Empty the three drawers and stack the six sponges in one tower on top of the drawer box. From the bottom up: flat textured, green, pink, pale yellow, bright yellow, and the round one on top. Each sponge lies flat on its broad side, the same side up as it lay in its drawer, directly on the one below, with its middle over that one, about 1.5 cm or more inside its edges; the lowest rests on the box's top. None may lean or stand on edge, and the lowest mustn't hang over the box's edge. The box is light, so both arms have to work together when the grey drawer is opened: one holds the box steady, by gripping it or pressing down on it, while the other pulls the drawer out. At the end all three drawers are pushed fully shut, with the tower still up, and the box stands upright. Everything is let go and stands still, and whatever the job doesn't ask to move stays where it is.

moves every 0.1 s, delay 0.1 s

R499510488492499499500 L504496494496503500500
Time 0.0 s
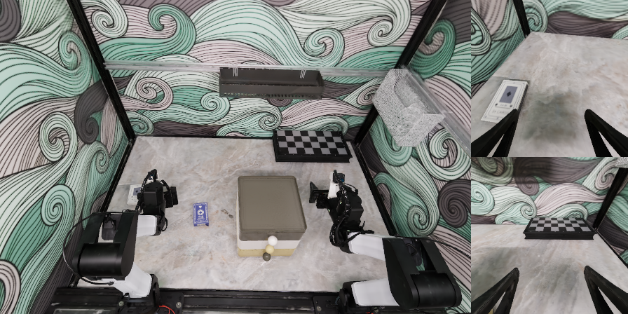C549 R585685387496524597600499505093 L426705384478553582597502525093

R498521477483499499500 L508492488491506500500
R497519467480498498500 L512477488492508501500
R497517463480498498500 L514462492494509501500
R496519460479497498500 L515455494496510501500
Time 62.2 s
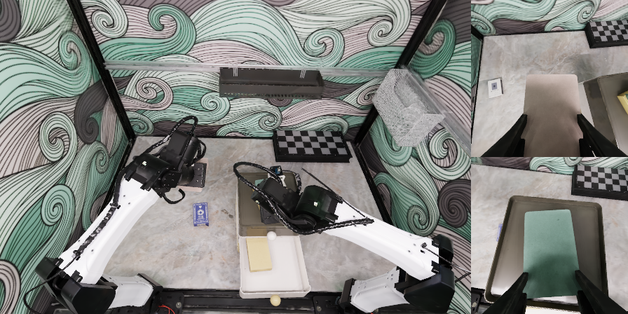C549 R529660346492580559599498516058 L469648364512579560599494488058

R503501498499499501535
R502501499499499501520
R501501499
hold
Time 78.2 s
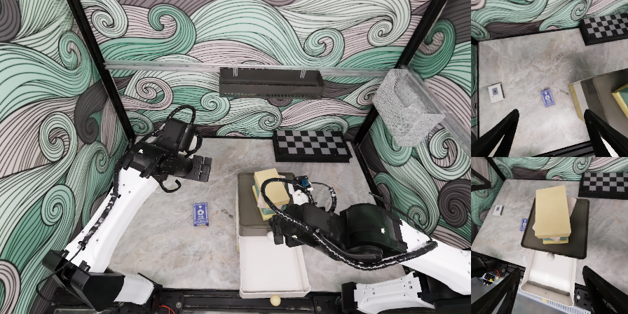C549 R534642324473575560596513526086 L469644366517581557598494480091

R496512461500496509500
R496511474501498506500
R496513476501498505492
R496515474501498505492
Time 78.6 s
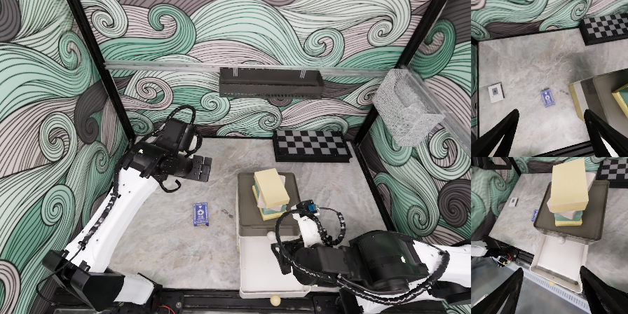C549 R533645311461573556591522534079 L469644366517581557598494480091

R494519465500495505500
R495515473500496504500
R495519477500499503495
R496523477501500502495
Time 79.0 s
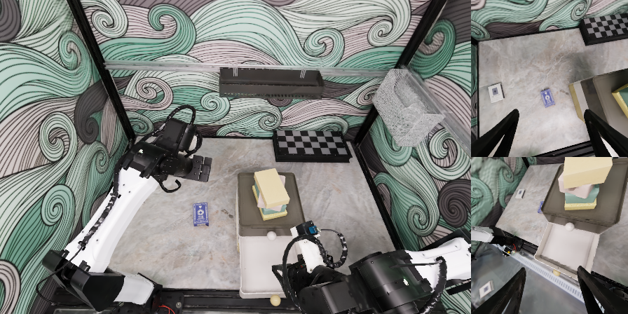C549 R532650300454573551587526541072 L469644366517581557598494480091

R496530472501499501500
R496525478
R496529482500503500500
R496534484500506499500
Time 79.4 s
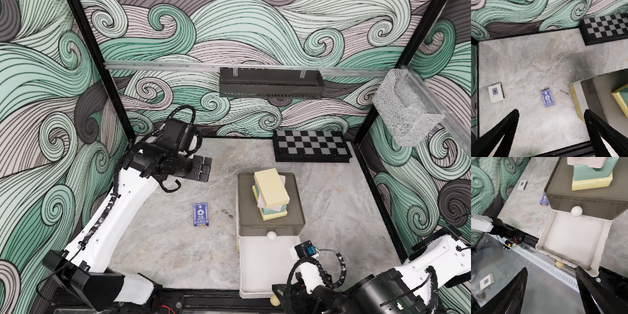C549 R531657292452574548586528543068 L469644366517581557598494480091

R497541481500506498500
R497535485500506498500
R499536489500507497500
R500538491500508495500
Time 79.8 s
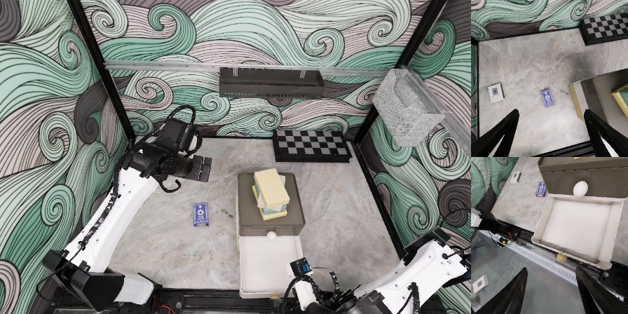C549 R530669286456576548588527538068 L469644366517581557598494480091

R502547490500509492500
R502540491500507492500
R505541495502507488500
R506542498505508484500
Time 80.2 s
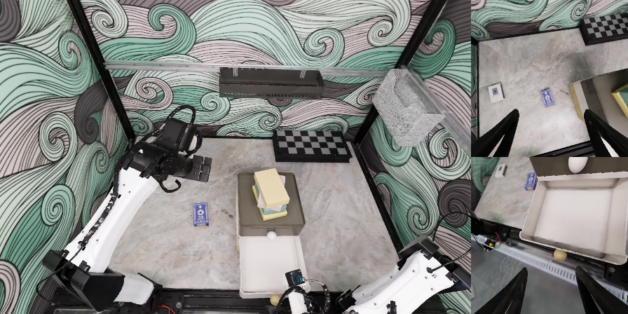C549 R530679284464578551592523531068 L469644366517581557598494480091

R507539500506506484500
R506536504506504484500
R505529508506503485500
R502520518507501488500
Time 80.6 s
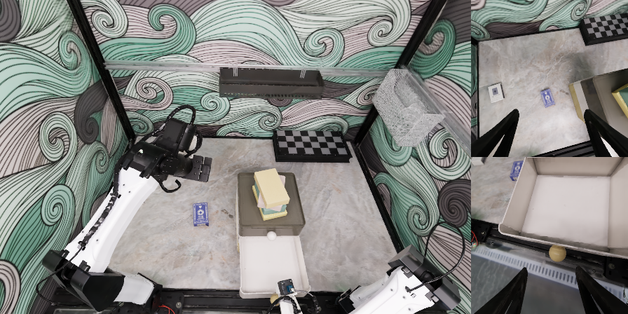C549 R530689283476579556596511526068 L469644366517581557598494480091

R500515526508499491500
R499505533512497496500
R496498538517496500500
R492493543522495503500
